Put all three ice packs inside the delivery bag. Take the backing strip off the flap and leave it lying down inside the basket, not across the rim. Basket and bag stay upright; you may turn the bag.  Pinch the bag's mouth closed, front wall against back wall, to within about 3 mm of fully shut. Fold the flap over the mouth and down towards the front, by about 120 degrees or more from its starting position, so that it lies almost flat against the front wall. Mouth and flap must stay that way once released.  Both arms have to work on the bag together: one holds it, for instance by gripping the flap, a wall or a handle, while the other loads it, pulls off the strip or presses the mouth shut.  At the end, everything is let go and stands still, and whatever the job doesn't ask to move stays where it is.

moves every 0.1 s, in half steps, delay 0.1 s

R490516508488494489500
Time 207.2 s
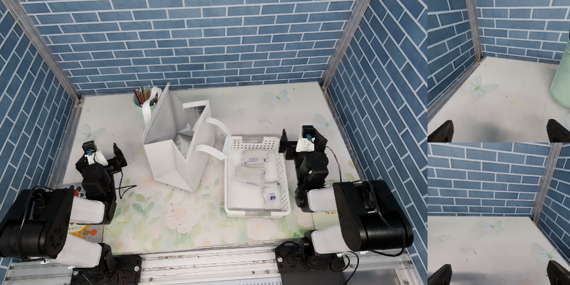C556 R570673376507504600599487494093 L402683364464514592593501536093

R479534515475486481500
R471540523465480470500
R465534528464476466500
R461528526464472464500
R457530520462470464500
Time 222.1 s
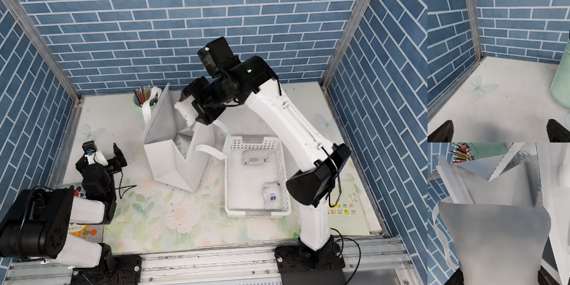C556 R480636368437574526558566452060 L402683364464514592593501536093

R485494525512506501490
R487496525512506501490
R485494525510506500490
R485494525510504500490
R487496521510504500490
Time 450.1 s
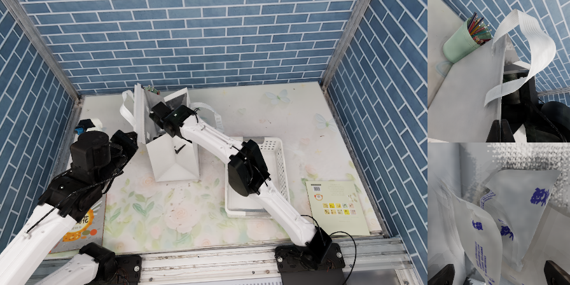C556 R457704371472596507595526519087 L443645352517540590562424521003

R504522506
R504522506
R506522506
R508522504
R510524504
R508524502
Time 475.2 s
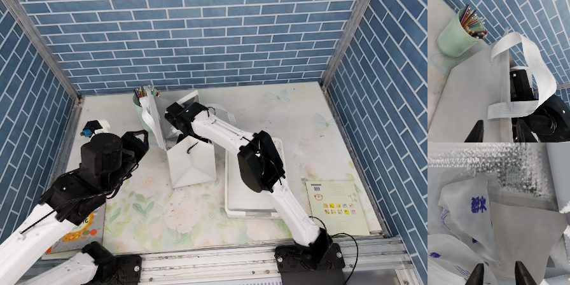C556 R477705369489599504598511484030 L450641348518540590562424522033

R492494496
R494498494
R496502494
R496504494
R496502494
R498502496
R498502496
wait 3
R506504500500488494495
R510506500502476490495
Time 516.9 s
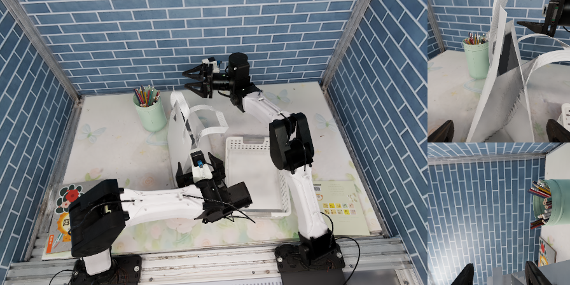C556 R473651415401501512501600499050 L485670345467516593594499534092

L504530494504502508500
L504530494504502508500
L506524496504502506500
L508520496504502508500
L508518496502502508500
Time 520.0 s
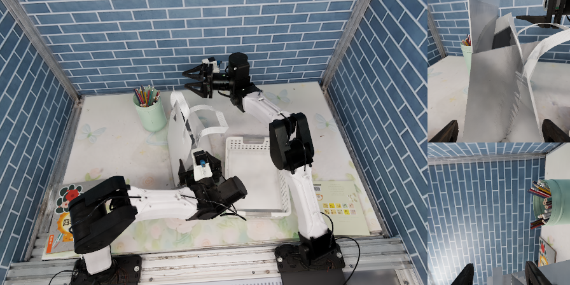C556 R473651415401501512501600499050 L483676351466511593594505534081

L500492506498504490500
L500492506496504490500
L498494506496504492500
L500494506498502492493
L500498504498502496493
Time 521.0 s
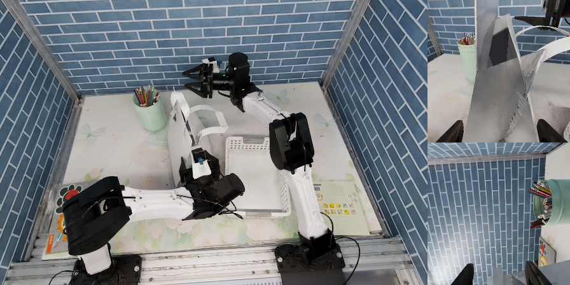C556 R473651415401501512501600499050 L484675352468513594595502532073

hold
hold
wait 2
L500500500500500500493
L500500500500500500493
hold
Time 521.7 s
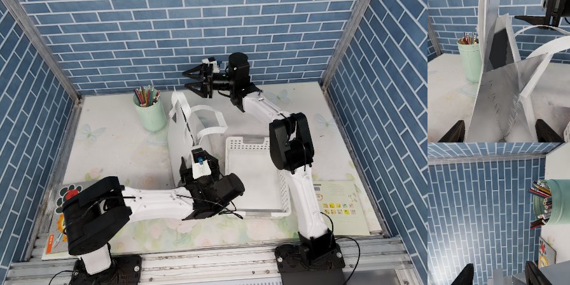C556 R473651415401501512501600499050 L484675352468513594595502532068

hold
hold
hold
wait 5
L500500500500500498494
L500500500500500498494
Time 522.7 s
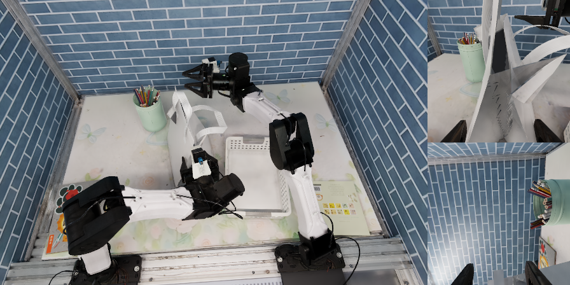C556 R473651415401501512501600499050 L483675352468513594595502532066

hold
hold
hold
L500500500500500500506
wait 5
L500500500500500500490
hold
L500500500500500500504
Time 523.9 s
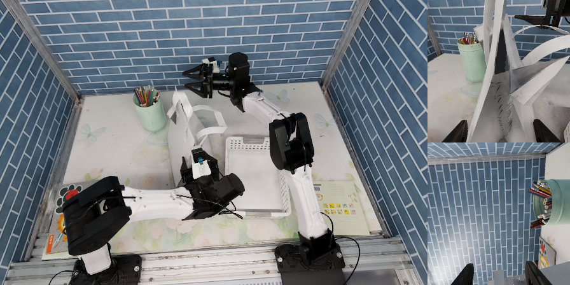C556 R473651415401501512501600499050 L483675352468513594595502532064

hold
hold
L500500500500500500490
hold
hold
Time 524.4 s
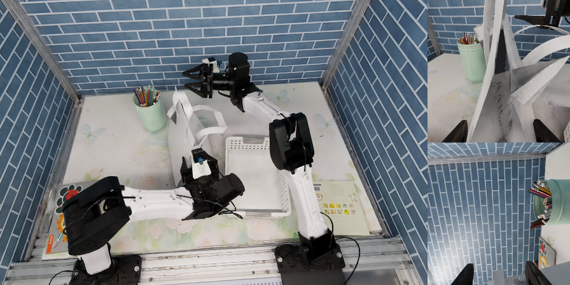C556 R473651415401501512501600499050 L483675352468513594595502532064

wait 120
L500500500500500500507
hold
hold
hold
hold
L500500500500500500509
hold
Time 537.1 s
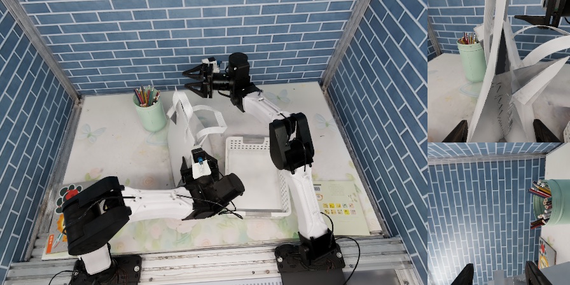C556 R473651415401501512501600499050 L484675352468513594595501532064

hold
hold
hold
L500500500500500500514
hold
L500500500500500500496
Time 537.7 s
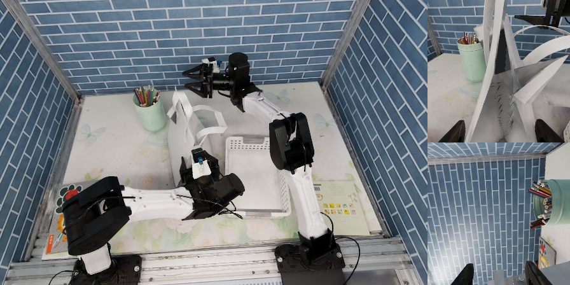C556 R473651415401501512501600499050 L483675352468513594595502532073

L500500500500500500488
L500500500500500500493
hold
hold
hold
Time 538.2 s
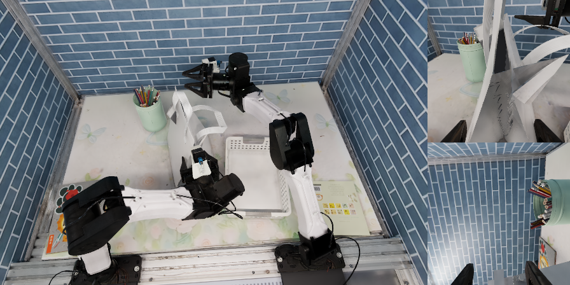C556 R473651415401501512501600499050 L483675352468513594595502532066

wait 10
L500500500500500500505
L500500500500500500505
hold
hold
hold
hold
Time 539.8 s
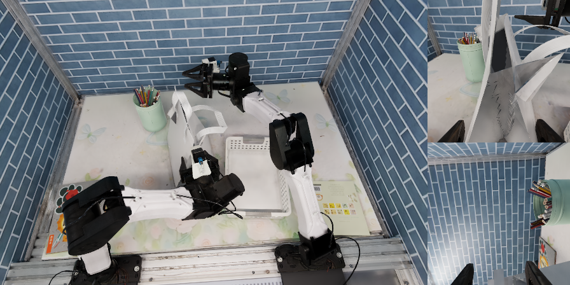C556 R473651415401501512501600499050 L483675352468513594595502532070

hold
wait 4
L500500500500500500505
L500500500500500500505
hold
hold
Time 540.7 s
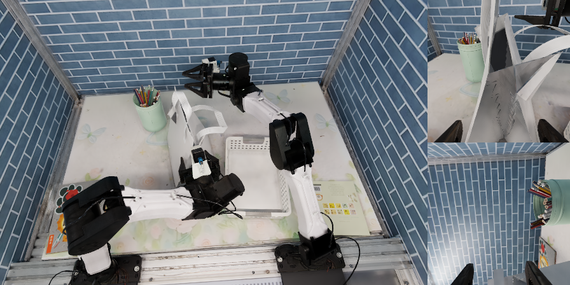C556 R473651415401501512501600499050 L483675352468513594595502532075

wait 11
L500500500500500500491
L500500500500500500491
L500500500500500500495
hold
hold
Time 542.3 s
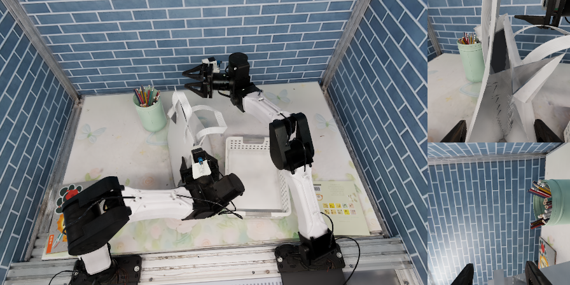C556 R473651415401501512501600499050 L483675352468513594595502532067

hold
L500500500500500500494
L500500500500500500494
hold
hold
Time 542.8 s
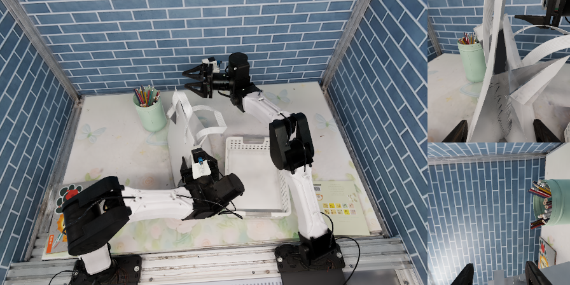C556 R473651415401501512501600499050 L483675352468513594595502532065

hold
L500500500500500498490
hold
hold
hold
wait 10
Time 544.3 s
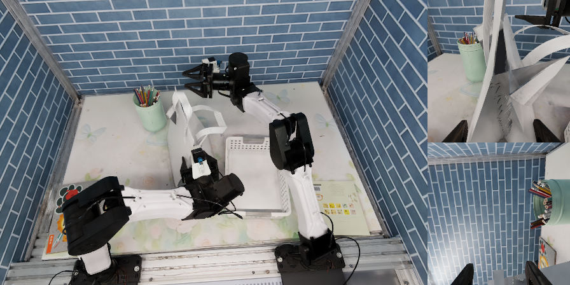C556 R473651415401501512501600499050 L483675352468514594595501532064

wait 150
L500500500500500502508
hold
hold
hold
hold
L500500500500500500514
hold
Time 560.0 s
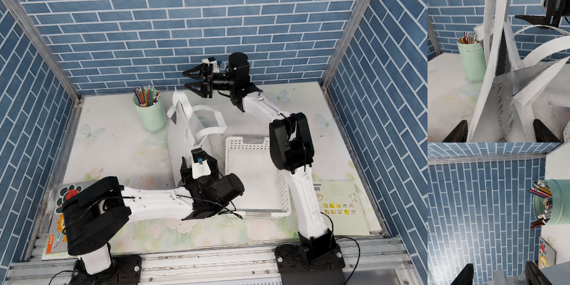C556 R473651415401501512501600499050 L483675352468514594595501532066

L500500500500500502495
L500500500500500502487
L500500500500500502493
hold
hold
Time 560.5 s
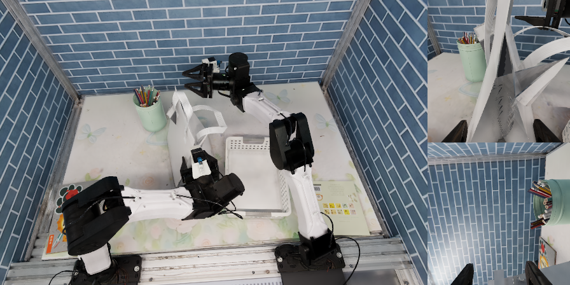C556 R473651415401501512501600499050 L484675352468513594595500532065

hold
hold
hold
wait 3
L500502498500500502504
L500500498
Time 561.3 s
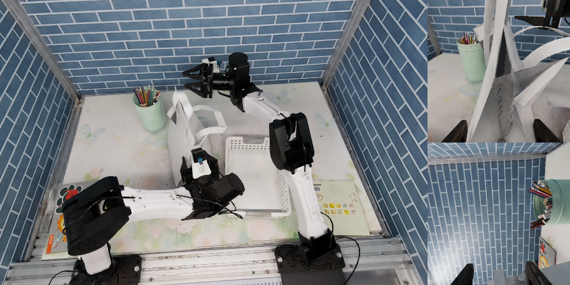C556 R473651415401501512501600499050 L484675352468513594595501532066

L498502498
L500500498
L498502500
L500502500
L498502498500500500507
L498502498500500500507
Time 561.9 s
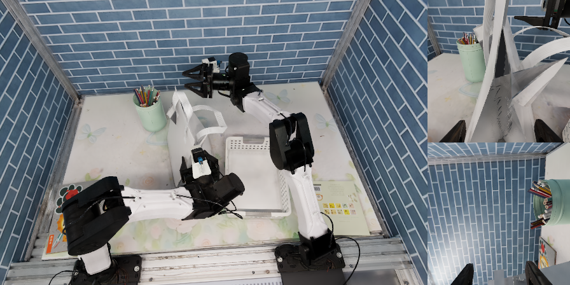C556 R473651415401501512501600499050 L484675352468513594595501532070

hold
hold
hold
hold
hold
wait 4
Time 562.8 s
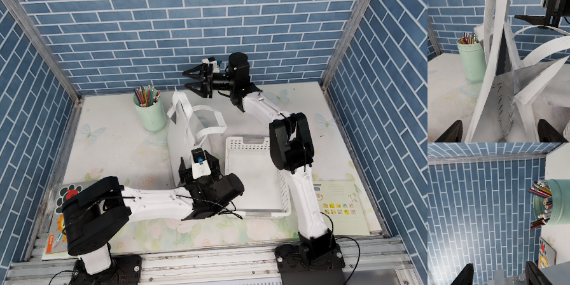C556 R473651415401501512501600499050 L483675352468513594595501532074

hold
L495500480494498504500
L490504459490496506500
L498480454484496505500
L502466454480496505500
L496444466474494505500
L487432473466494504500
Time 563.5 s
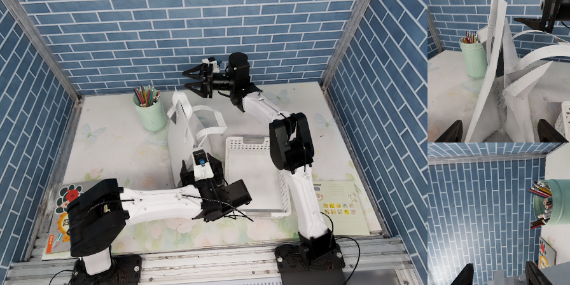C556 R473651415401501512501600499050 L486670346468518593595500533075

L485424481460494504500
L483422487456494506500
L486424505458494498481
L487432523462494490481
L484468533468496497471
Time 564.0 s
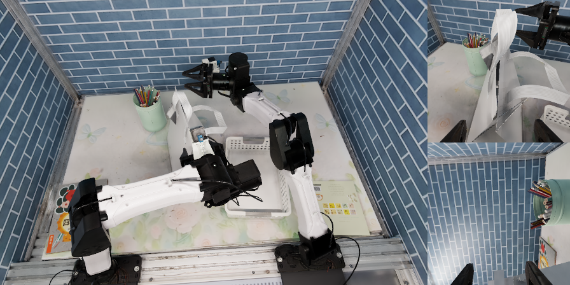C556 R473651415401501512501600499050 L488649346468535588593496536062

L487498529474500503481
L489518522478504509489
L493518518482504509490
L495512518486502505490
L495508518490502504495
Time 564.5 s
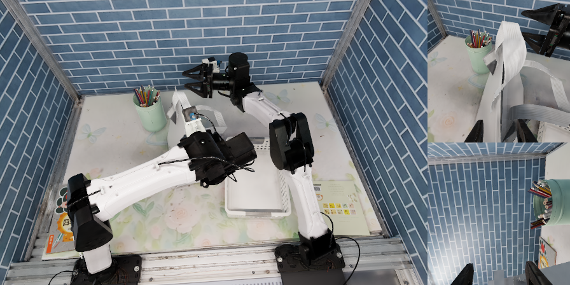C556 R473651415401501512501600499050 L484645351466544583592498538031

L497504518492500502500
L497502518494500500500
L497502516
L499504512
L502504508
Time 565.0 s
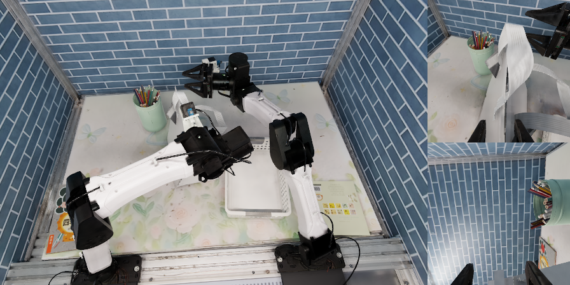C556 R473651415401501512501600499050 L482645354465544582592500540029

L504504504494502500500
L502504504494502500500
L502504504494502500500
L502502504
L504502502
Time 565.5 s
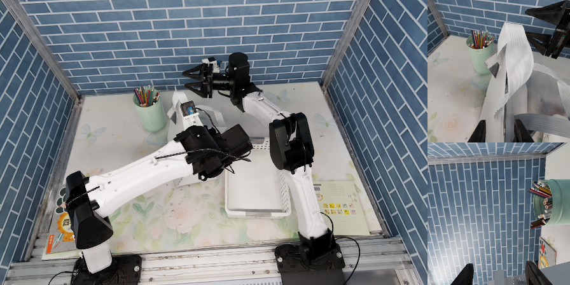C556 R473651415401501512501600499050 L482646355465546582592501539029

L504500502
hold
hold
hold
hold
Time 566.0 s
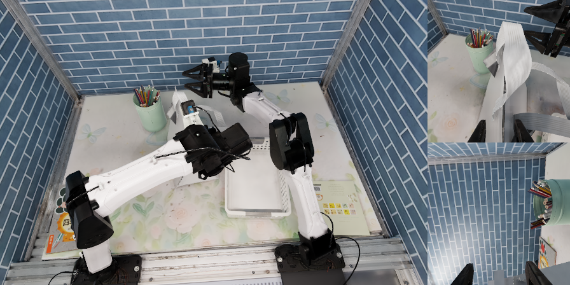C556 R473651415401501512501600499050 L483646355466547581592501538029

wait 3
L502500500
L504500500
L504500500500500500486
L502500500500500500486
L500500498500500500492
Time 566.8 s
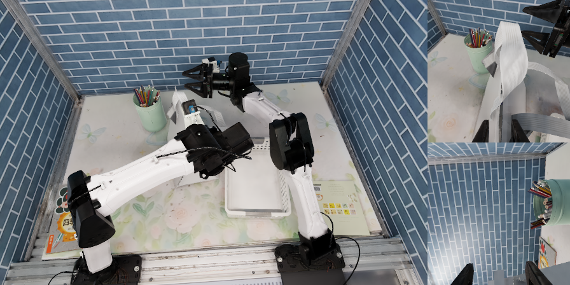C556 R473651415401501512501600499050 L483646355466547582592501539019

hold
hold
hold
L500500498500500500486
L500500498500500500486
hold
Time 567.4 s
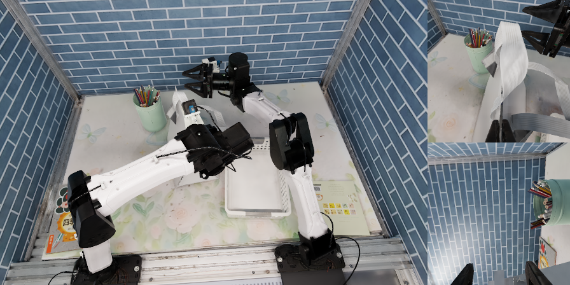C556 R473651415401501512501600499050 L483646355466547582592500539003

hold
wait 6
R494500492498492502496
R491500486498486502500
R489500481496482502500
R487500479496480502500
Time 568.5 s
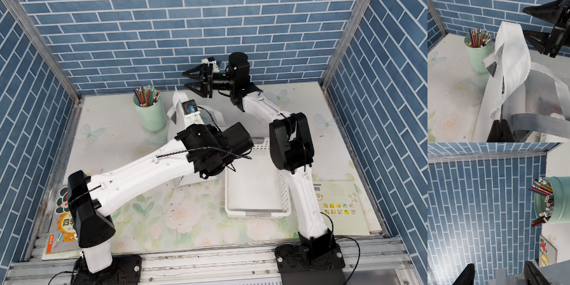C556 R473650414400500509500600499048 L483646355466547581592500539002

R487514483494482502500
R481528487494482500500
R476532493496482500500
R476530495498484502500
R482526495496488500500
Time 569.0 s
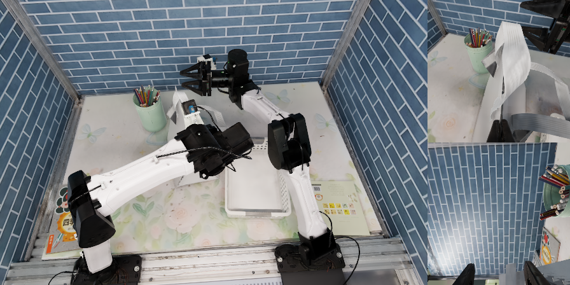C556 R471647411400498500498600501048 L483646355466547581592500539002

R488524495494492500500
R492520498496494500500
R494518500
R494520502
R494520502
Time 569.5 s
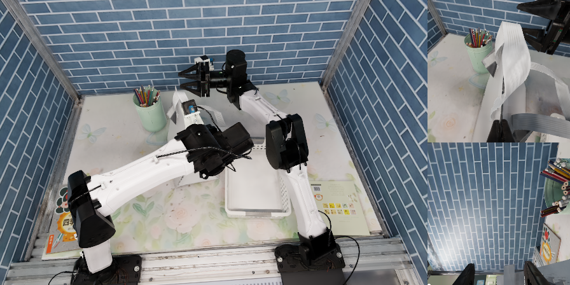C556 R470648411400498497498600500048 L483646355466547581592500539002

R494520502
R496516500
R496506500
hold
R500496500
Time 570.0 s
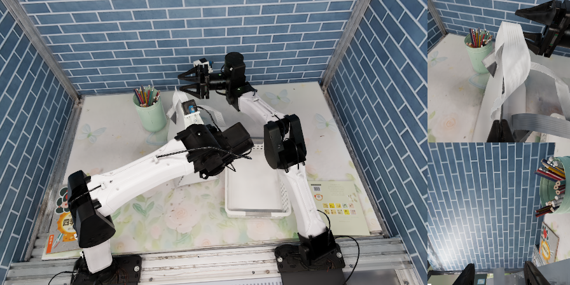C556 R470651411400498495498600498048 L483646355466547581592500539002

hold
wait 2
R494500500500504500500
R486500499
R480500497
R478500497498504500500
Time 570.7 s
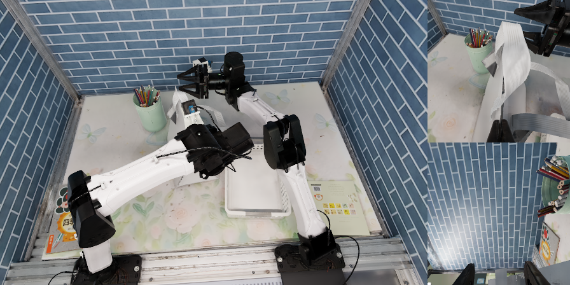C556 R469650410400498495498600499048 L483646355466547581592500539002

R484500499
R486502501
R488502501
R488502499498504500500
R492502500
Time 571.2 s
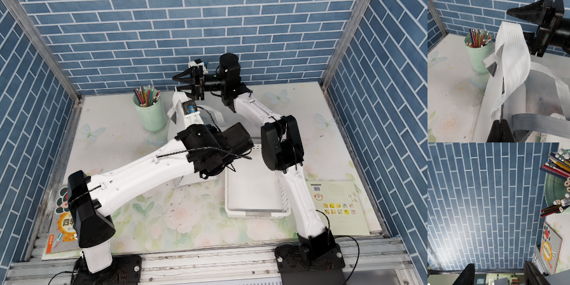C556 R465650408400497494498600498048 L483646355466547581592500539002

R496502502
R500502504498504500495
R502502506498504500495
R500502506498504500494
R502502506498504500494
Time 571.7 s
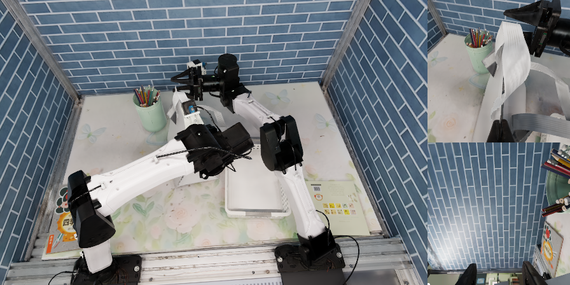C556 R464650408400497494497600498043 L483646355466547581592500539002

R502502506498504500494
R500504504500502500494
R500504502500502500494
R502504502500500498494
R500504500500500498494
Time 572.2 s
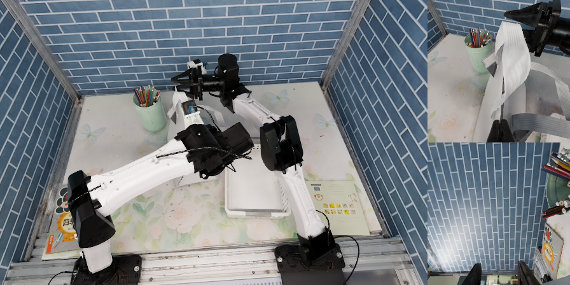C556 R464650408400497496497600498034 L483646355466547581592500539002

R500504500498500498494
R500504500500500498494
R500502500500500500494
R502502500500500500494
R502500500500500500494
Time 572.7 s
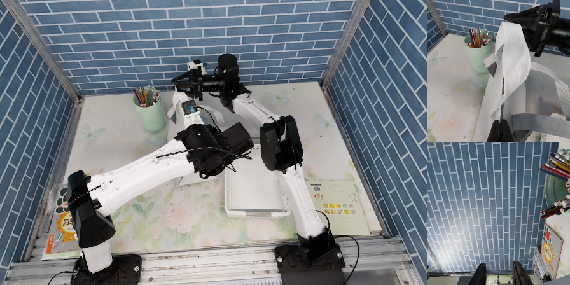C556 R464651409400498496498600498025 L483646355466547581592500539002

R502500500500500500494
R500500500500500500494
R500500498500500500494
R500500500500500500494
R500500500500500500494
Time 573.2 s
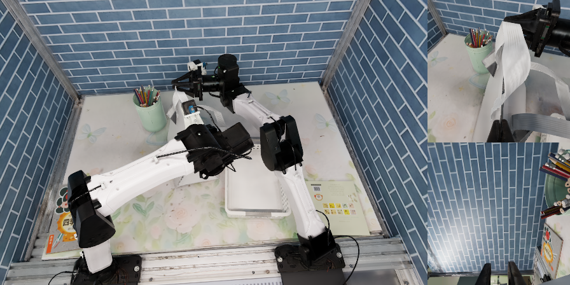C556 R464651409400498496498600498015 L483646355466547581592500539002

R500496500500500500495
R500496500500500500495
R500496500500500500495
R500496500500500500495
R500496500500500500507
